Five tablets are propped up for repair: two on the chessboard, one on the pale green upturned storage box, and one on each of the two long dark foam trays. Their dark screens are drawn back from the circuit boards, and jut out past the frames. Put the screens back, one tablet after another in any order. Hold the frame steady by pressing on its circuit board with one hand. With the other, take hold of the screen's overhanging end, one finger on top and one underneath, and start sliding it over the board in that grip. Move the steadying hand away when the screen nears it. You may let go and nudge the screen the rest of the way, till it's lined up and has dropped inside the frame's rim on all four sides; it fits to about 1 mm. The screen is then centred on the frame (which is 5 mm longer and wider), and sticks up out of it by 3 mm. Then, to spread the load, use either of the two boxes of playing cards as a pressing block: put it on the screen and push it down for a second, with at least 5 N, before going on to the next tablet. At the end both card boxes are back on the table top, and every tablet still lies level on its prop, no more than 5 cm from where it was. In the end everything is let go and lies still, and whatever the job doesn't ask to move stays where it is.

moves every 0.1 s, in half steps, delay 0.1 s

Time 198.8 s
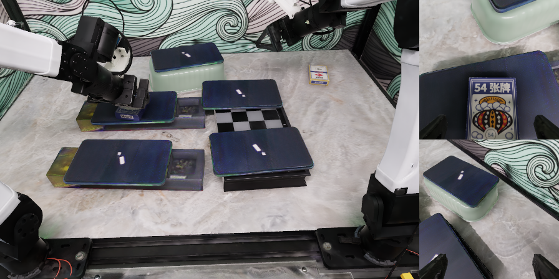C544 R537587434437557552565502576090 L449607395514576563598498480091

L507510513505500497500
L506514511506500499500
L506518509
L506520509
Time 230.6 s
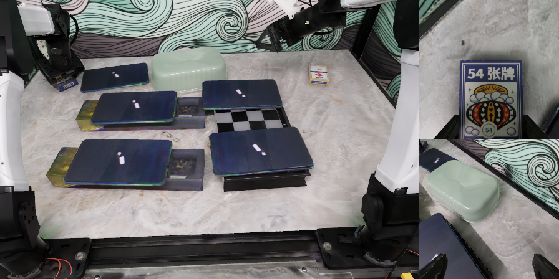C544 R537587434437557552565503576090 L382624443465587535570499571061

L500498500500500500490
L500468502
L500436502
L504430499500516500490
L508428498502534502490
L512426499507548503490
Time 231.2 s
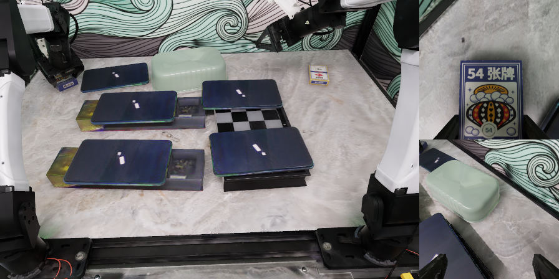C544 R537587434437557552565503576090 L383624443467589532572501569061

L526422496508556500490
L538418494510562500490
L542416497512564499490
L546416502516566499490
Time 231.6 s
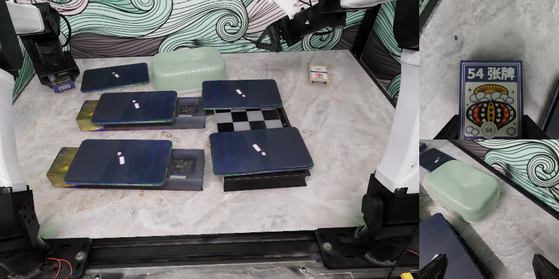C544 R537587434437557552565503576090 L383623439476590535585503552061

L547414508518566500490
L547414510522566499490
L547412510522566499490
L548412512524566499490
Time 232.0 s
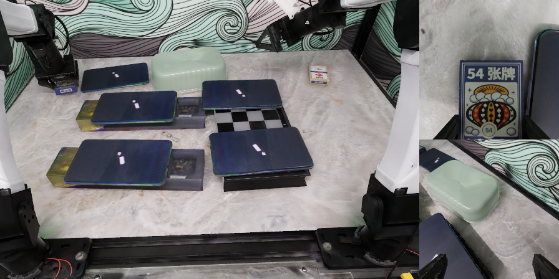C544 R537587434437557552565503576090 L388623435489592537597501526061

L548410512526566496490
L549410510526566496490
L555410508525568494490
L561410507525570494490
